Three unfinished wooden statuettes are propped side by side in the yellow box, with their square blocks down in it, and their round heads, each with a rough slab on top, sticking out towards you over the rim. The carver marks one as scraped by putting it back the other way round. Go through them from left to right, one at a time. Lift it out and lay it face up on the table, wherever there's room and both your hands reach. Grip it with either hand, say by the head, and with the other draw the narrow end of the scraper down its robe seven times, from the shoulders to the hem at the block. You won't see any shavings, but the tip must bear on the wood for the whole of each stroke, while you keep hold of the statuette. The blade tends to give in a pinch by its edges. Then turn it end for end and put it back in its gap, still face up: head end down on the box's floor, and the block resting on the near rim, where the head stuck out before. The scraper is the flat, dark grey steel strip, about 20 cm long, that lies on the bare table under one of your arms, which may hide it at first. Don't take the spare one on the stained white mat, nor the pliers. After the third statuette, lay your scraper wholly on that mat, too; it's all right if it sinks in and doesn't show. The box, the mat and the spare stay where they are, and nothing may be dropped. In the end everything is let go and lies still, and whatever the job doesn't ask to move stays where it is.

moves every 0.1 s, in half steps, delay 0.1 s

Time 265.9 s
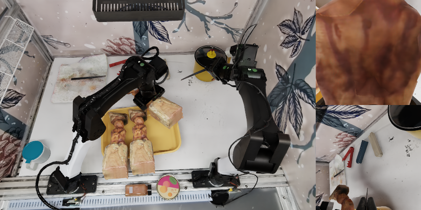C560 R552657388453558567568572485001 L495689361511599501570491571078

L531468423489536487490
L534468411487540487490
L532468401485544486490
L523472413486536488490
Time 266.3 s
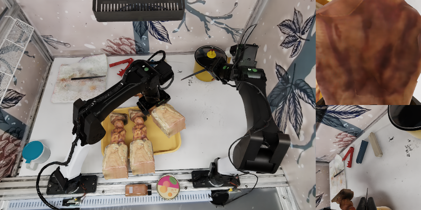C560 R552657388453558567568572485001 L500687352514599498581490557078

L525470405484538488490
L529470396485542486490
L522474411484534488490
L523478405485538486490
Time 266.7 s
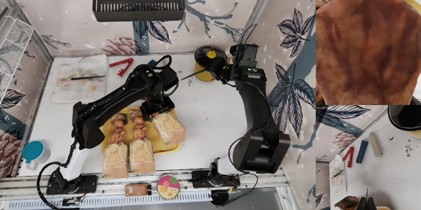C560 R552657388453558567568572485001 L504685343515599493590489542078

L527480404485538484490
L526496410485536486490
L528508420487532487490
L527532439486522488490
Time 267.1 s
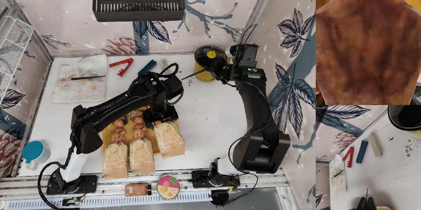C560 R552657388453558567568572485001 L508685333516598488595488527078

L521548458488514491490
L513534470490508489490
L512530474490506489490
L510524476490504489490
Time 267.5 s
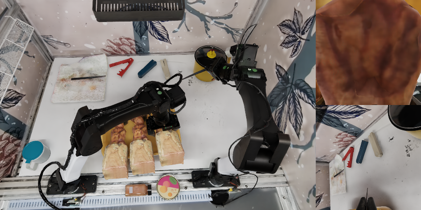C560 R552657388453558567568572485001 L509695329514598485597489521078

L509522473490504489490
L505520472490504491490
L506508475490504491490
L506504475490502491490
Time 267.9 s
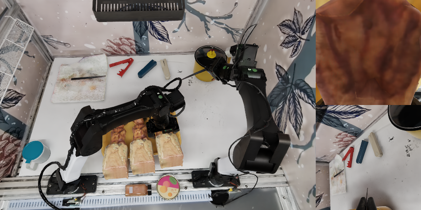C560 R552657388453558567568572485001 L509700328514598485597489521078

L502502474489502493490
L498508473489502495490
L498510473489502495490
L496510472488502497490
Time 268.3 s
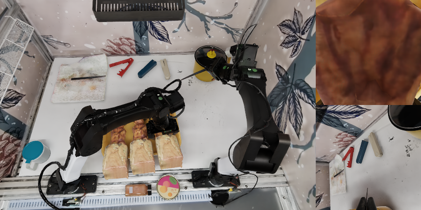C560 R552657388453558567568572485001 L509702328514598484597489521078

L496510472488502497490
L496504474488502497490
L496502474488502497490
L496502474488502497490
